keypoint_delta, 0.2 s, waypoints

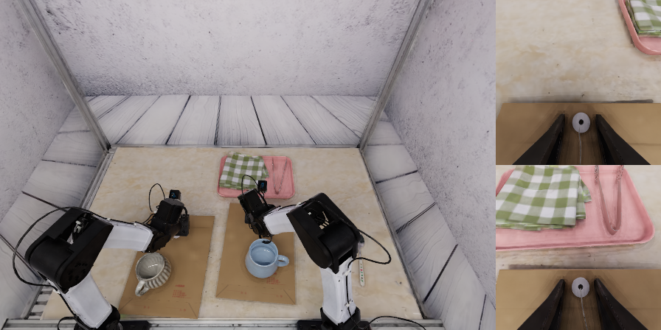R 48 859 550, 6 71 70, 100 0 -9, 39. L -240 859 510, 5 72 70, 100 0 -6, 40. Camera 880, 0 74 67, 100 0 0

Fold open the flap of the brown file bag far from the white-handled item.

R500501500541503493463502500 L500500500460501503540501497
